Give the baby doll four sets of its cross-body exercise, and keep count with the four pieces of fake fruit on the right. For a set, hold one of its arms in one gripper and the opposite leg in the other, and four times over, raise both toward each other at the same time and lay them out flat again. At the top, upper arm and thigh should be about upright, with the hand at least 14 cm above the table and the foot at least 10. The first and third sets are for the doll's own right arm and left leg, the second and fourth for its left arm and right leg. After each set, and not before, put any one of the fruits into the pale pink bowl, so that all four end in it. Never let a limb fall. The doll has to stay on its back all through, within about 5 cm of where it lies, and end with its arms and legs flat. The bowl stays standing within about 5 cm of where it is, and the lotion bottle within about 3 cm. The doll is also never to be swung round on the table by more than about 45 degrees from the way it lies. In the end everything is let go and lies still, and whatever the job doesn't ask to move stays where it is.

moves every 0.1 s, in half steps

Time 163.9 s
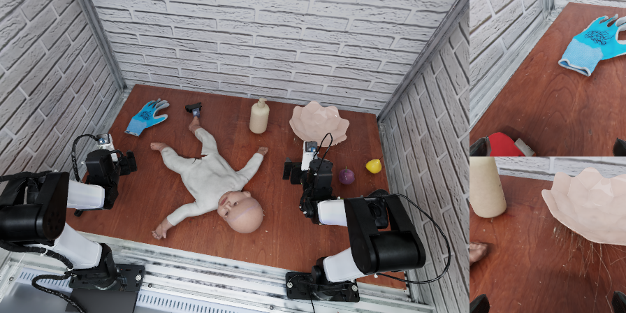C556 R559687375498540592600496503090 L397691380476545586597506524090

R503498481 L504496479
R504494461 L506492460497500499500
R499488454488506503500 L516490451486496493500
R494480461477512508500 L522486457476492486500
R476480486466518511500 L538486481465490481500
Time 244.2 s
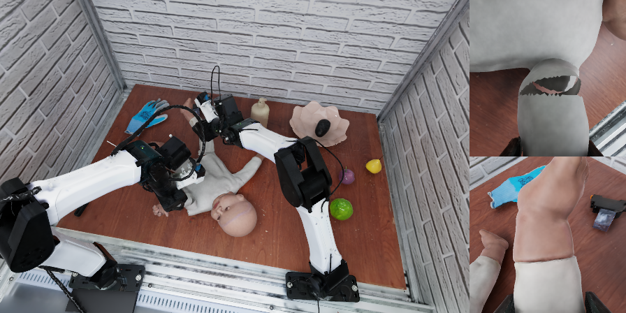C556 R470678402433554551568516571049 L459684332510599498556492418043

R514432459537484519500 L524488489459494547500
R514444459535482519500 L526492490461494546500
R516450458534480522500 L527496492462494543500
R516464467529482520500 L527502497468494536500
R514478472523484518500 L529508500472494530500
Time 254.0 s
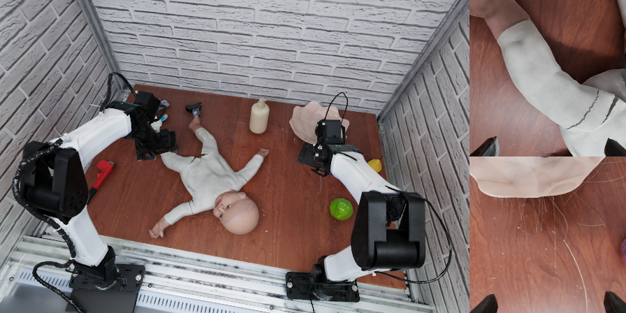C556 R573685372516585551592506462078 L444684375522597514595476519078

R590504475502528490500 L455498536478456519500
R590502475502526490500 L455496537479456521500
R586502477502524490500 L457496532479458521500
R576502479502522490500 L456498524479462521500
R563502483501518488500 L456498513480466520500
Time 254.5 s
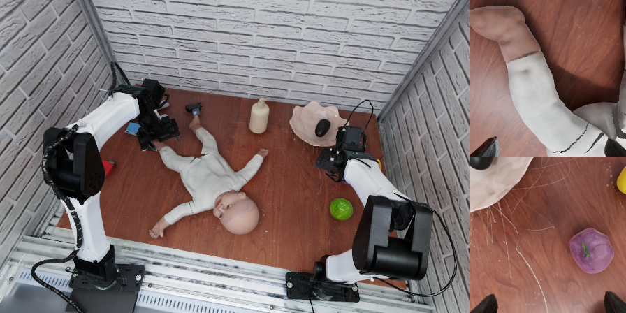C556 R587686367525584548585504448078 L444683385518598509591480537078

R543500489500512491500 L455500503484472518500
R540500491500510491500 L456500500486476517500
R538500492500508491500 L457498502486478517500
R540500491500510491500 L460498509488480518500
R537500490500508491500 L459500507488480518500
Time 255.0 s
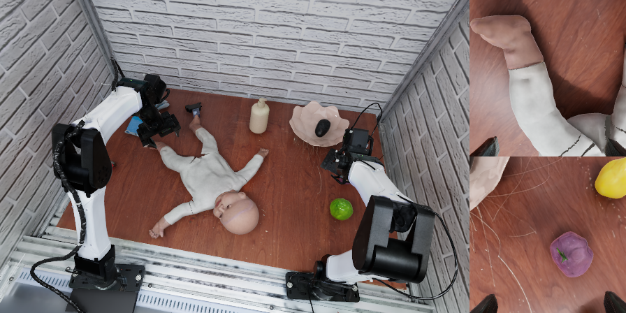C556 R593686365530583547582503443078 L443683389516599506587483547078

R533500492499508494500 L460500503488482518500
R533500492499508494500 L459500501488482518500
R532500492499508494500 L460500503490482517500
R530500493499506494500 L459500501490484517500
R524500494499506494500 L460500498490486517500
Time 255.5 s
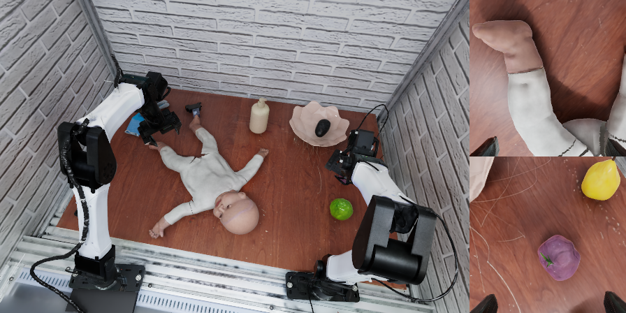C556 R596686364532583546580502441078 L443683391515599504585485551078

R518500496499504494500 L460500494492488517500
R514502498499504494500 L459500492492490517500
R514500498499504494500 L459500492494490516500
R514502498499504494500 L459500492494490516500
R514502498499502494500 L464500494496492515500
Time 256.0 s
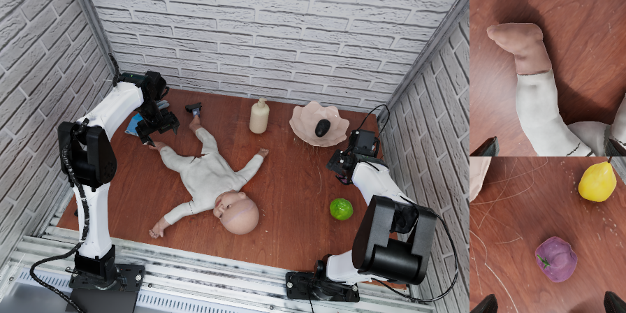C556 R597686363533582546580501440078 L440683390512599502583489554078

R512502497 L476500495496494511500
R510502498 L488500499499498507500
R506500499 L497502499
hold
hold
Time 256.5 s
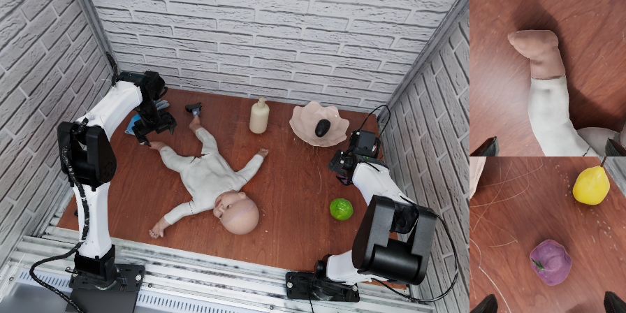C556 R599686363535582546580500439078 L437683390507600501583493556078

hold
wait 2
R508514514
R519528527
R524546529
R521554528
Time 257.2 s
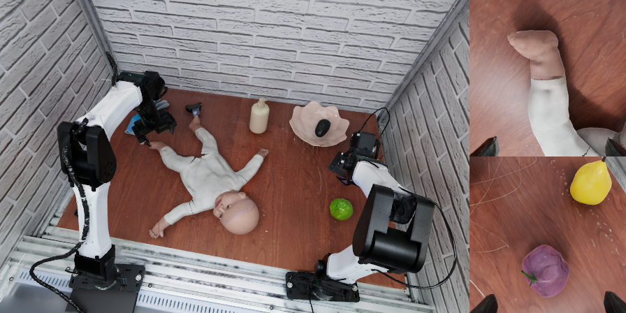C556 R602691365536583543579498438078 L437683390507600502583493556078

R515548528
R507546525505498502500
R503542521
R499536518503496503500
R499530513503496503500
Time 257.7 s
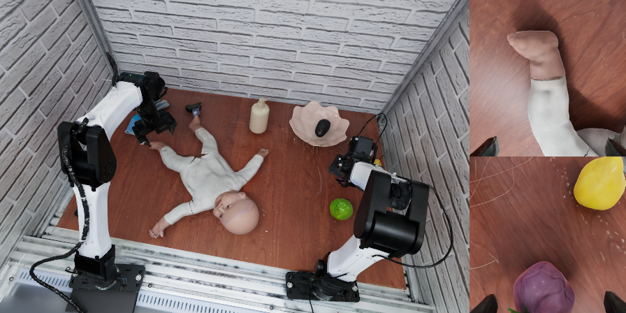C556 R605699368537582544578498438078 L437683390507600502583493556078

R498528510
R497528508
R494528507
R494528507
R494526505
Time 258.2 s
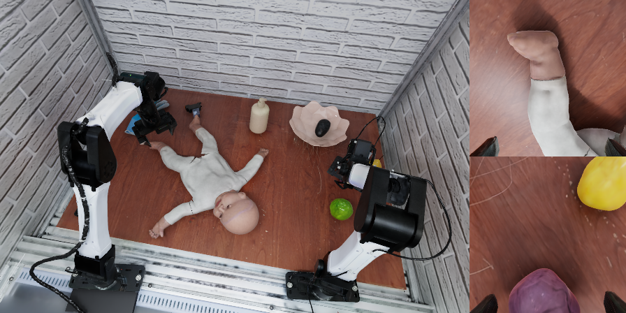C556 R605702368537581545579498438078 L437683390507600502583493556078

R493522503
R493516503
R492514501
R492514501500498504500
R492514501498498505500
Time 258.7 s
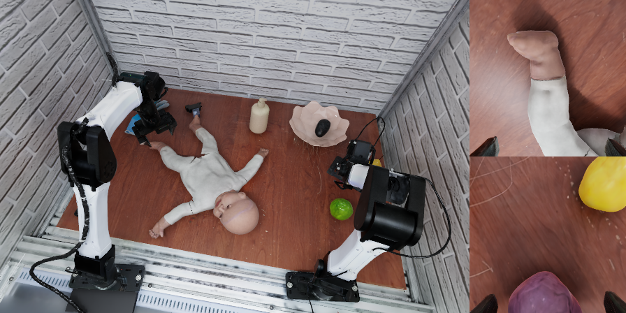C556 R605703369537581546579498438078 L437683390507600502583493556078

R491514500498498505500
R493512499498498505500
R496506500
R496504500
hold
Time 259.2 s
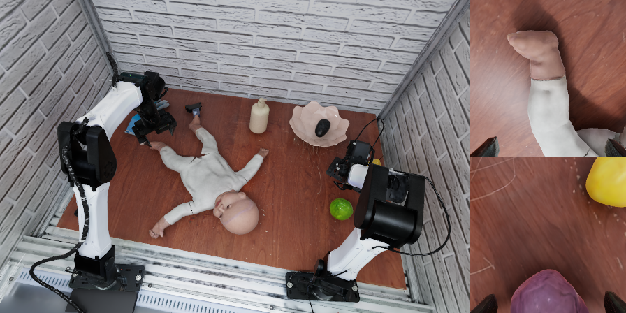C556 R604704369535582545579500439078 L437683390507600502583493556078

hold
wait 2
R500500500500500500494
R500500500500500500494
R500500500500500500488
R500500500500500500488
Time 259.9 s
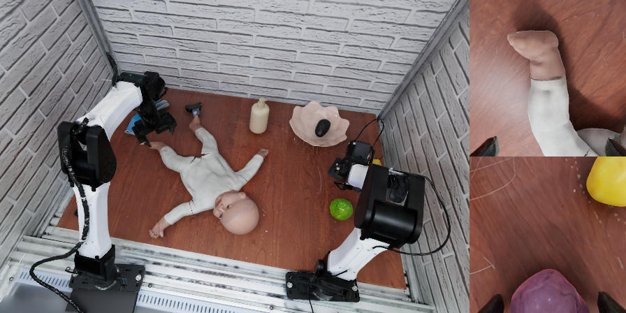C556 R604704369535582545580500439065 L437683390507600502583493556078

R500500500500500500488
R500500500500500500488
R500500500500500500488
R500500500500500500488
R500500500500500500488
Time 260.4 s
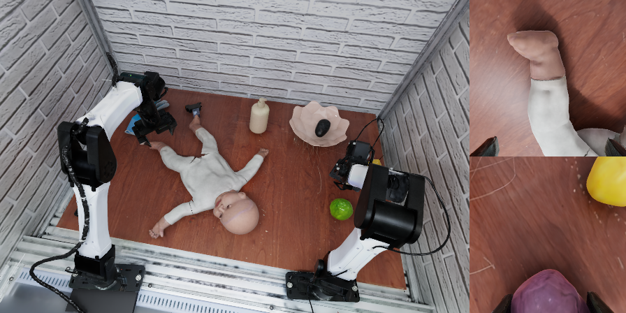C556 R604704369535582545580500439051 L437683390507600502583493556078

R500500500500500500488
R500500500500500500494
R500500500500500500494
R500500500500500500494
R500500500500500500504
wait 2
R498480490
R494460483
